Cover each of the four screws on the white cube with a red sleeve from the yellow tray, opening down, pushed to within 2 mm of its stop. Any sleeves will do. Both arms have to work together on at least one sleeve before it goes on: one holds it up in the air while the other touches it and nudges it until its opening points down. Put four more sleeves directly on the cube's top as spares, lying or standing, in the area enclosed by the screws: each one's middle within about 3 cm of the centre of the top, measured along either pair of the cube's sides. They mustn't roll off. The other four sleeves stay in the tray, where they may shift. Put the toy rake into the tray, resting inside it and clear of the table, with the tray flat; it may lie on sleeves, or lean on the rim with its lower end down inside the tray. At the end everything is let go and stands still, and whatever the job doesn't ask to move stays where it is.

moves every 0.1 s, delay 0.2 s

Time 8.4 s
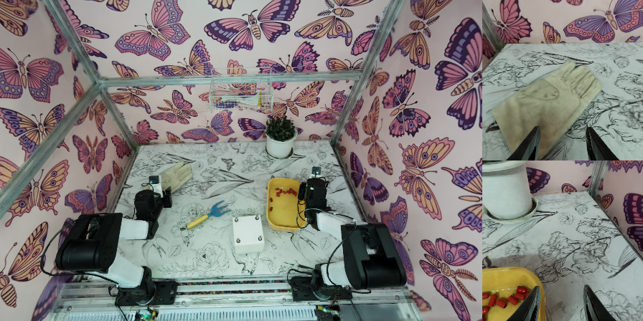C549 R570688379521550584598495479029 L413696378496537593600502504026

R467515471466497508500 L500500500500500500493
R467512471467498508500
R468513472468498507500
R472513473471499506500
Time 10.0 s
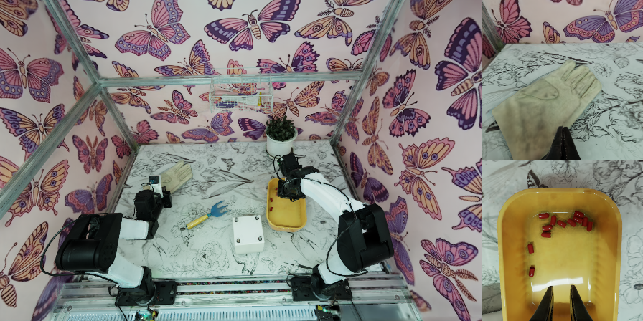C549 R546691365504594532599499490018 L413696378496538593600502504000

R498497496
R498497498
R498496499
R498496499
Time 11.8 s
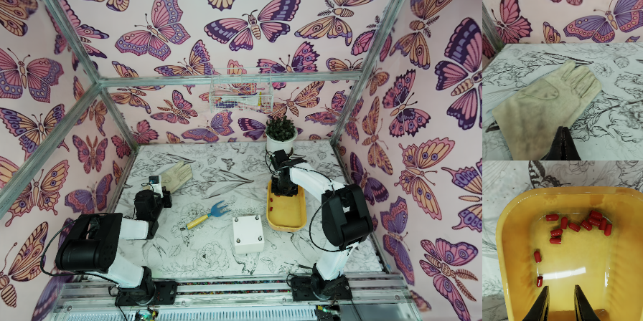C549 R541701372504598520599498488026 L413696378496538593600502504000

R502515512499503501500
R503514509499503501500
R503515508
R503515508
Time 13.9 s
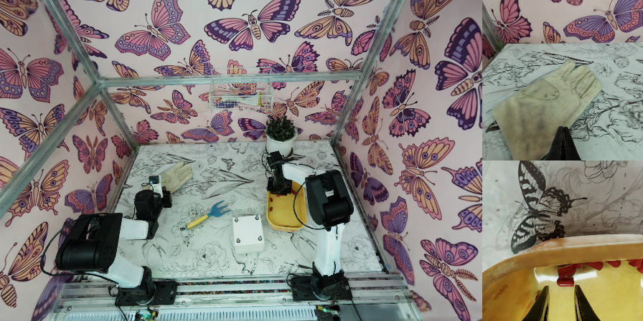C549 R540713379503599515599499484026 L413696378496538593600502504000

R500502500
R500505500
R500507500
R500509499
R500508500
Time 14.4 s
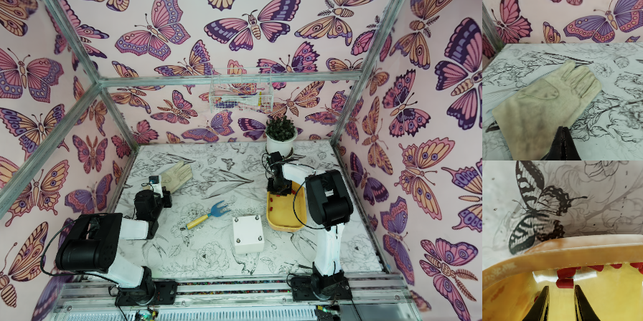C549 R540714379503599515599499484026 L413696378496538593600502504000

R500506501
R499503502
R499501502
R500501501
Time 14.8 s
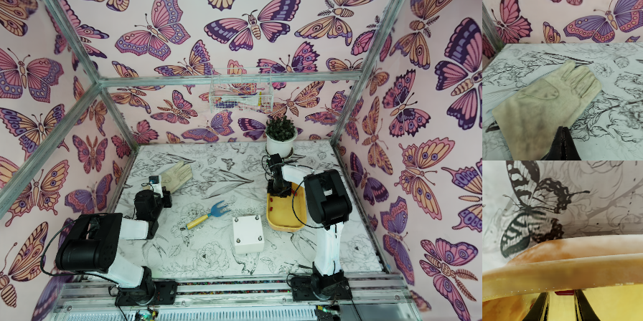C549 R540717379503599515599499484026 L413696378496538593600502504000

hold
R500500500500500500495
R500500500500500500495
R500500500500500500494
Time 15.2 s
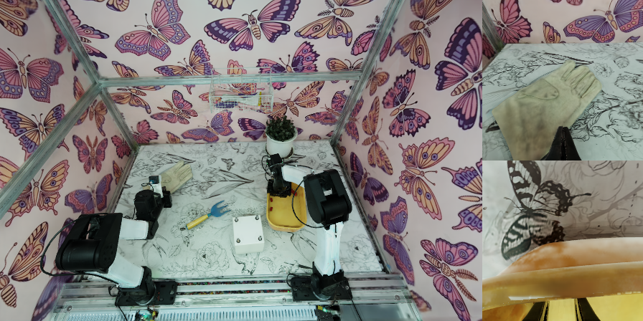C549 R540717379503599515599499484024 L413696378496538593600502504000

R500500500500500500494
R500500500500500500494
R500500500500500500494
R500500500500500500495
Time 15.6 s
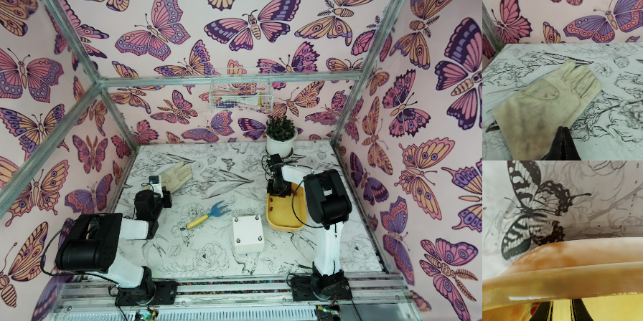C549 R540717379503599515599499484017 L413696378496538593600502504000

R500500500500500500495
R500500500500500500507
hold
hold
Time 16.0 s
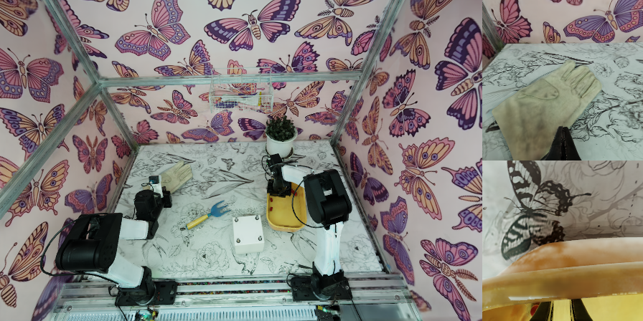C549 R540717379503599515599499484017 L413696378496538593600502504000

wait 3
R500493500
R500486500
R501477498500502500500
R501468497500504500500
R503465492501511501500
R505464488503517501500
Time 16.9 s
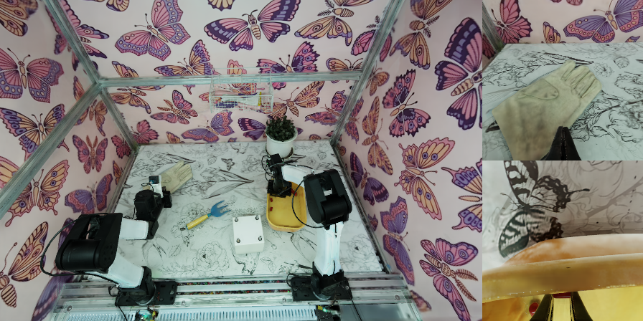C549 R540716377504599512598498483017 L413696378496538593600502504000

R507469482503523501500
R510478476502526500500
R512487470500528499500
R513490470500528499500
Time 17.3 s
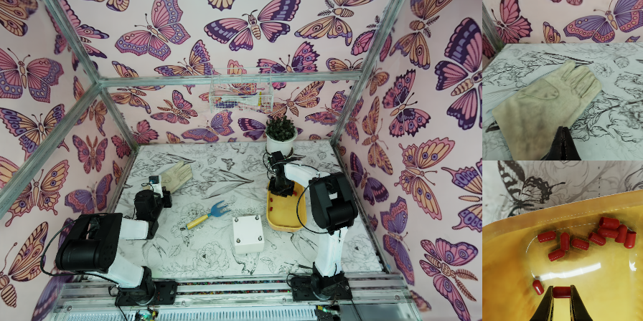C549 R542709373504599513594501465017 L413696378496538593600502504000

R513490472501529499500
R512489474502529498500
R512491475503529498500
R512493474503529497500
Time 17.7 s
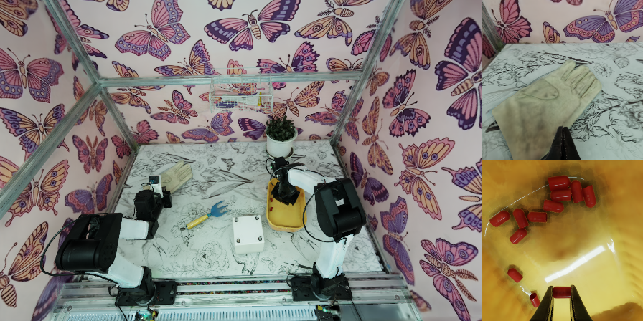C549 R545709364507599508581499441017 L413696378496538593600502504000

R512496474503529497500
R511497475504529497500
R510500478504527496500
R508503482505525496500
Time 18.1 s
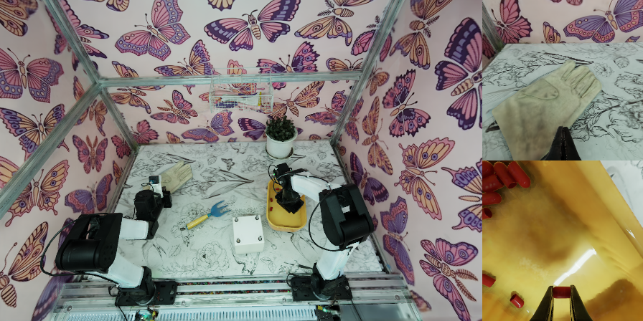C549 R549711355511599505562497421017 L413696378496538593600502504000

R506507490505519497500
R504510496505514497500
R502506501506508498500
R501503504505504498500
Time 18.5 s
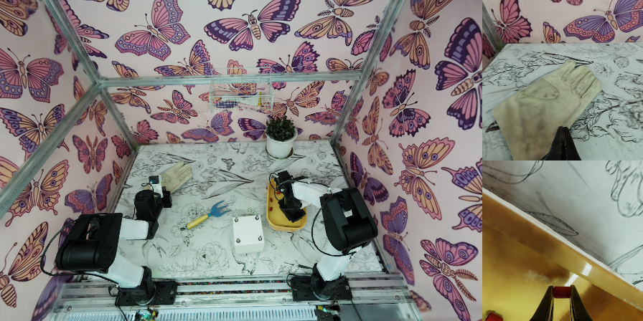C549 R551715349514599502544496410017 L413696378496538593600502504000

R501501503504502497500
R501498503503501497500
R502498501502500497514
R502498499501500497511
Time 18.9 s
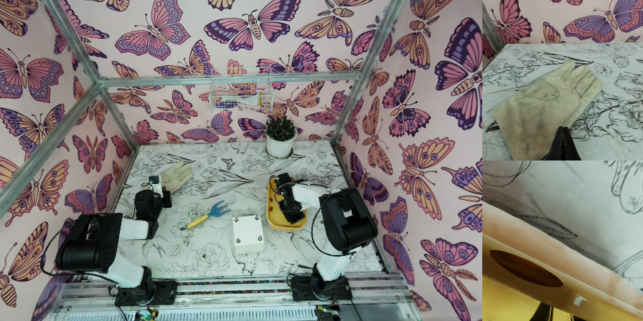C549 R551717350513599505540499408017 L413696378496538593600502504000

R503497499500499497506
R503497498500499496500
R502489498500499497500
R502481498
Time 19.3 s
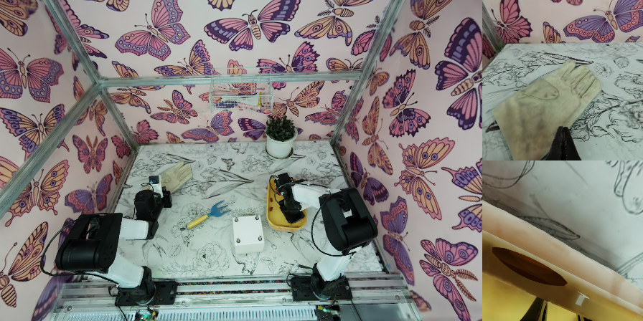C549 R551717350514599506540500408029 L413696378496538593600502504000

R501474500498500504500
R500468504498500510500
R498468506497500514500
R498472502495499516500
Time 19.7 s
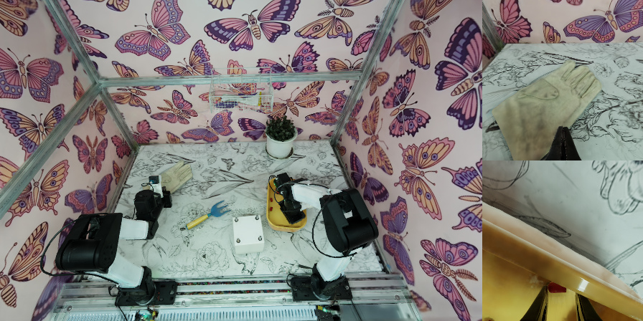C549 R551713350514599504540498409029 L413696378496538593600502504000

R496480499495498513500
R494486498497497509500
R494489499498474506500
R495490501499453505500
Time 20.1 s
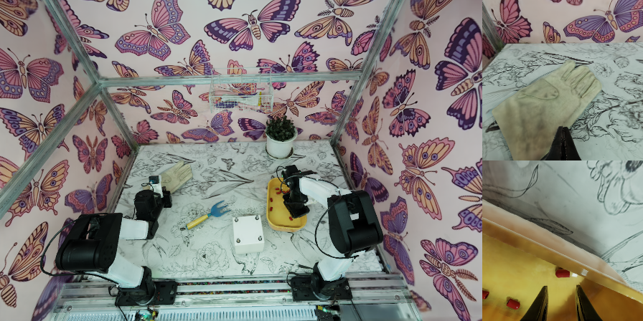C549 R552708350504600499539497408029 L413696378496538593600502504000

R496490503500435505500
R496490505501426504500
R497490505501421504500
R497490506501418504500
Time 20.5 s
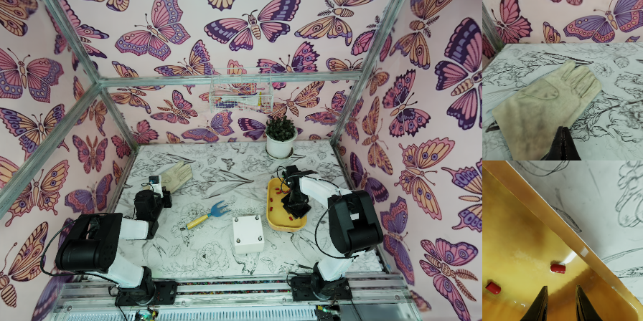C549 R552708349503600497572496430029 L413696378496538593600502504000

R497490506501417504500
R497490506501417505500
R496490506502439504500
R496490507502461504500
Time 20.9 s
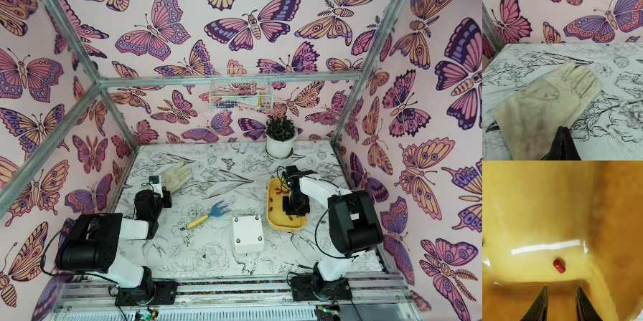C549 R552708349503600496600497499029 L413696378496538593600502504000

R496490507503480504500
R496490507503489504500
R496490507503494504500
R496490507503496504500
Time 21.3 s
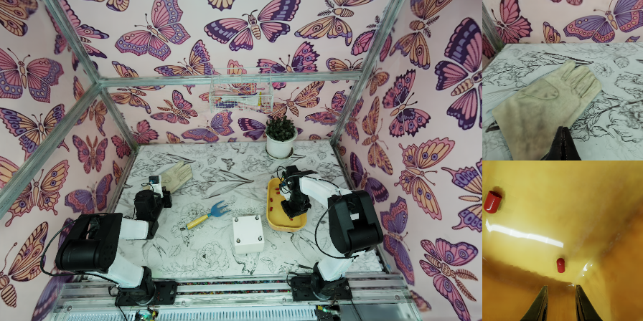C549 R552708349503600496593499538029 L413696378496538593600502504000

R497491506503498503500
R498493504502499503500
R499497501
hold
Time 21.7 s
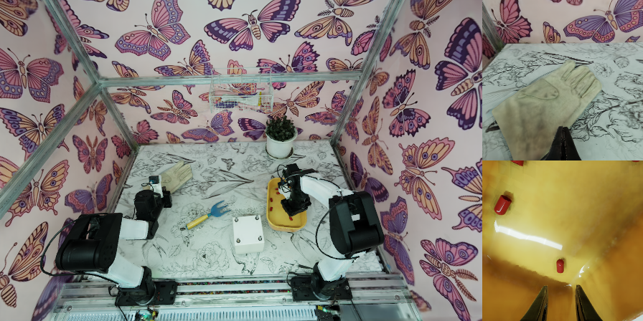C549 R551706350502600499591499542029 L413696378496538593600502504000

hold
hold
hold
R500505500493500496500
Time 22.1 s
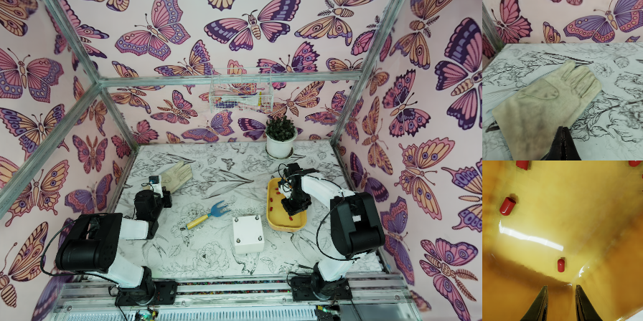C549 R551706350500600499591500542029 L413696378496538593600502504000

R499510500485500493500
R499516499479499490495
R501521494474499488495
R502520487477499488494
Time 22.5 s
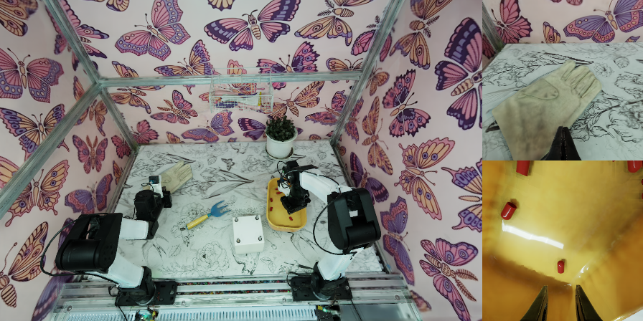C549 R550706353502600491591502542026 L413696378496538593600502504000

R504516486481500489500
R505512486486500491500
R504511488490500493500
R504512490493500494500
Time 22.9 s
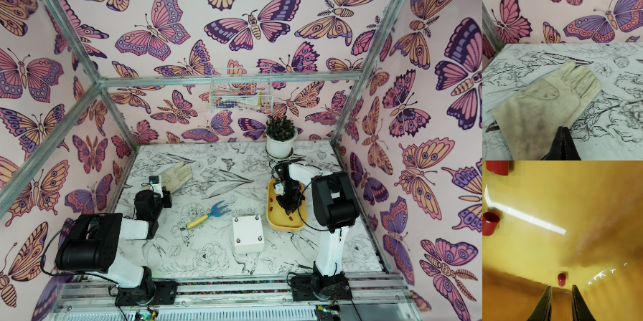C549 R550711353509596475591503542021 L413696378496538593600502504000

R503513491495500495500
R503512491495500495500
R502513492495500496500
R502514492496500496500
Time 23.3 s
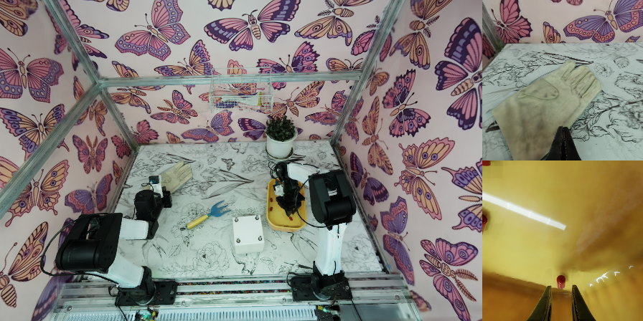C549 R550713352511595471591503542021 L413696378496538593600502504000

R502513492496500496500
R502512492496500496500
R502511491496500496500
R503511491496499496500
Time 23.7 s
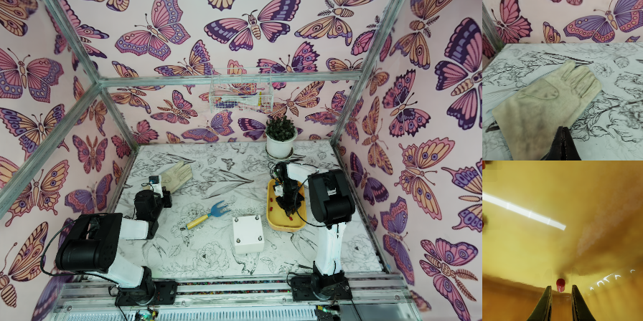C549 R550713353511595471591503542021 L413696378496538593600502504000

R502511490496499496500
R503511490495499496500
R502509491496500496500
R502506494497500497500
R502502497
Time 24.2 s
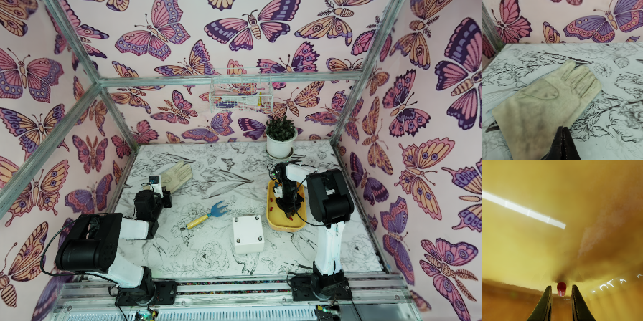C549 R550716351513594469590502543021 L413696378496538593600502504000

hold
hold
hold
hold
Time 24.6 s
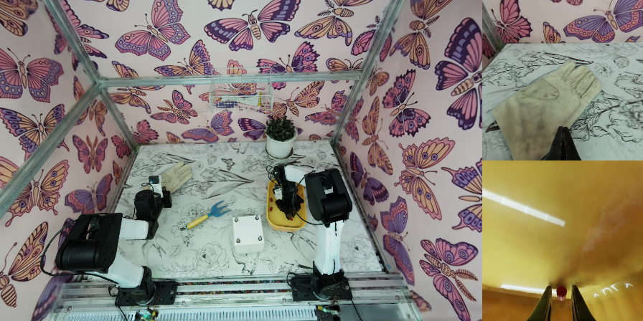C549 R551716351515594468591500543021 L413696378496538593600502504000

R500500499500500500495 L500500500500500500508
R500500499500500501495
R500500499500500501495
R499499501500500501495
R499499501500500501495 L513497495495505503500
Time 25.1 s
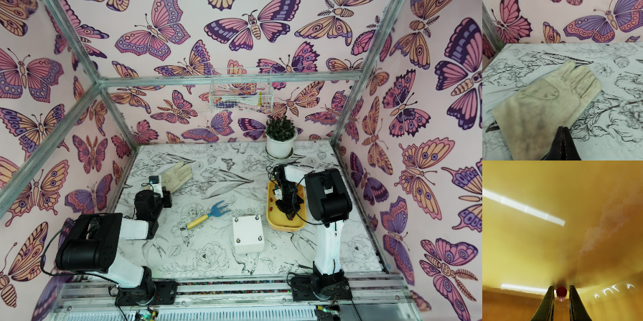C549 R551716350515593467591500543015 L413696378496538593600502504000

R499499501500500501495 L525493490491511507500
R499498501501500501495 L535488486488515510500
R500498502501500500495 L539485485487517511500
R500491502501500500495 L538492483483518512500
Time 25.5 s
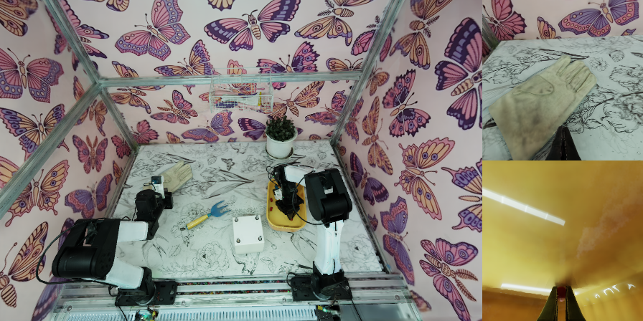C549 R551716350515593467591500543009 L416695376500542591600504498000

R500484502501500500495 L536499479480518513500
R500474500502500501508 L536501477480519513500
R500464498505499502500 L536499476481520513500
R501457492510498506500 L536497475482520512500
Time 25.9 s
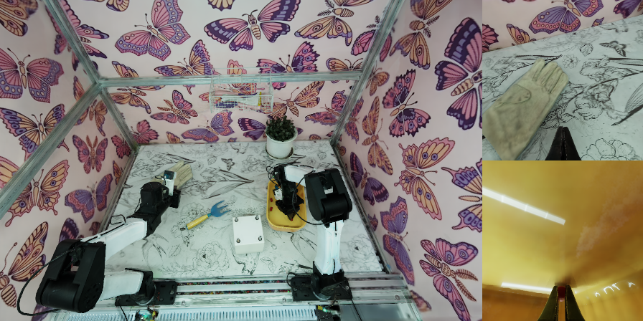C549 R551715350515593467591501543008 L431688373513553584596514476000

R502453487515497508500 L536494475482521512500
R502456478517495511500 L537493475483521511500
R501461475518494513500 L536492475484521511500
R498466476520494514500 L536495474483522510500
